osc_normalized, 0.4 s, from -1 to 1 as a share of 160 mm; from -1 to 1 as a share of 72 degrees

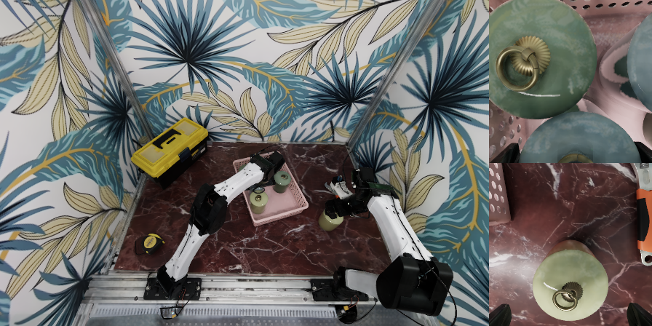R 257 -325 132, 23 6 -97, 22 -97 0, 89. L 414 -7 82, 39 10 -91, 24 -97 -1, 89. Camera -97 59 880, 62 -1 -79, 0 -100 2

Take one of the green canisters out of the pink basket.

[0.000, -0.003, 0.000, 0.000, 0.000, 0.000, -1.00, 0.003, 0.001, 0.000, 0.002, 0.002, 0.000, -1.00]
